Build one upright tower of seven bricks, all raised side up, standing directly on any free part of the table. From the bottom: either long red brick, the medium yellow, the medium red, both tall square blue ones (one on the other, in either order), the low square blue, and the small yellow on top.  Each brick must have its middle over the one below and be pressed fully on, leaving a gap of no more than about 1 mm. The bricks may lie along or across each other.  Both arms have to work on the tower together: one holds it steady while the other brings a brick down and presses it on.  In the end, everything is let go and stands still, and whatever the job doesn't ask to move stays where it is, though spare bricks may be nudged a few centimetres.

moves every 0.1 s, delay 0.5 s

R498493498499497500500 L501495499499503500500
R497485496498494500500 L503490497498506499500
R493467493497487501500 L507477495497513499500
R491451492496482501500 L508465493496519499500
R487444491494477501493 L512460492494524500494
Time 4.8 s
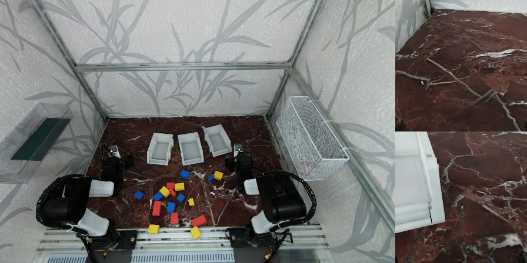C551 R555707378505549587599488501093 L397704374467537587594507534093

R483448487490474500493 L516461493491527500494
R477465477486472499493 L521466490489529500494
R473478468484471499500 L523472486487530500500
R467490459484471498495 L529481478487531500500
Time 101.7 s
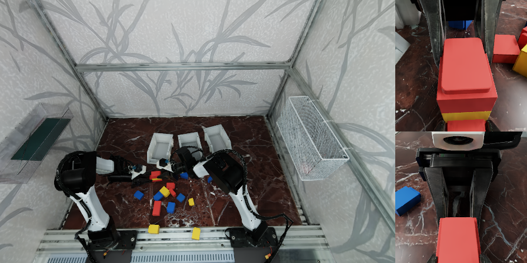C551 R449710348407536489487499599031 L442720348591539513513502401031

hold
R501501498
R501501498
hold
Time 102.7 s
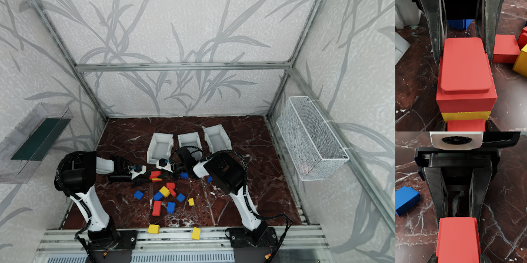C551 R449710348408537490489499599031 L442720348591539513513503401031

R500501499500500500520
R500501499500500500520
R500500499500500500518
R497492501
R499480502503499503500
R503471502503500503500
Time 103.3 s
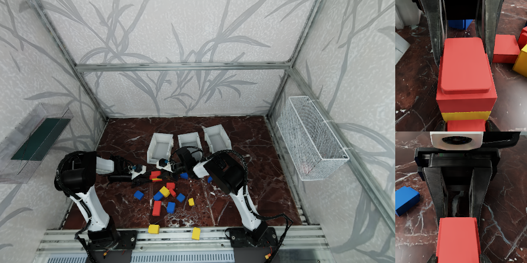C551 R449710348408537490489499599031 L442720348591539513513503401031

R504462503503504503500
R505456504504509504500
R505465505503516503500 L500500500499500500521
R504475505502521502500 L500500500499500500521
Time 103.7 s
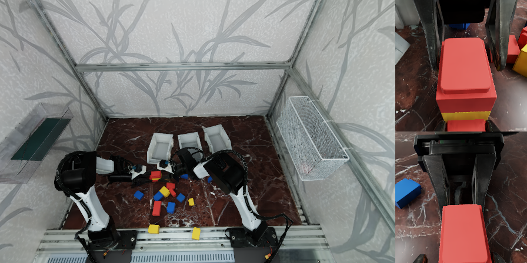C551 R451713347409540490490502599049 L442720348591539513513503401031

R511484505502522497500 L501499500500500500519
R516485503502520494500 L502495501
R526483504502516490500 L505491501500500495500
R533486504501513486500 L508487501500500493500
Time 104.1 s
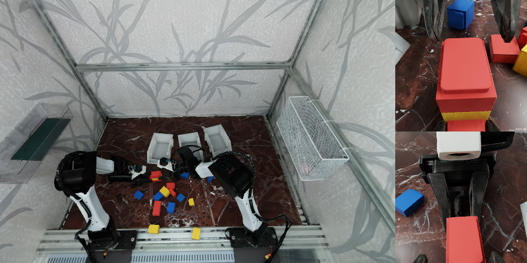C551 R453705347408540495495501600049 L442720348591539513513503401031

R536493501498511482500 L511482502501500489500
R537501498496509479500 L515476502501500485500
R536506498495507477500 L516475501502500484500
R534506500494506476500 L514476500501500485500
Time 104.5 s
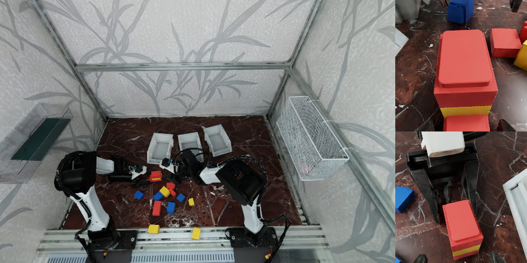C551 R458703346413547512515501599049 L442721348590541513513503401050

R529501503495504476500 L510479500501500487500
R525496504495503476500 L507481501502500490500
R523496505495501476500 L506483500502500491500
R522499504494500475500 L506484499502500492500
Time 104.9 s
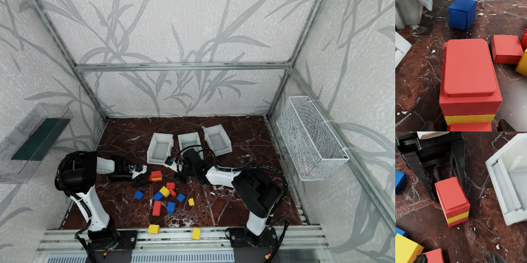C551 R469701345424562520526500597049 L443720348592538513513502401050

R519506504493499474500 L506485499502500493500
R518514502491499472500 L505485499502501493500
R516516501490499472500 L504485500502501494500
R514514502490499472500 L503488501502501495500
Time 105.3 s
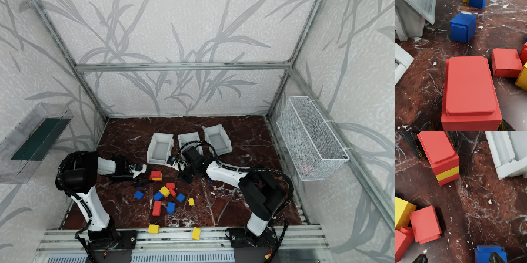C551 R477703346443580518531500595049 L445718349594533514514502401050

R510511502490498472500 L502492501501500497500
R508511500490498472500 L501496501
R508511499489498472500
R510511498488498471500
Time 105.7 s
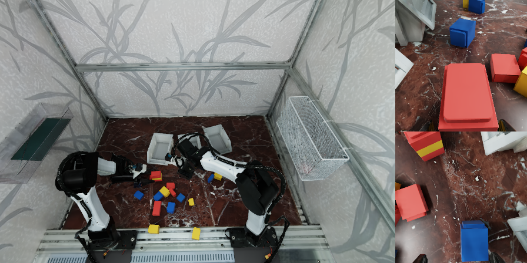C551 R482702349463592514532498595049 L446716348595530514514501401050

R511511498489499472500
R512511496489499474500
R514509491491500480500
R513508489492500485500
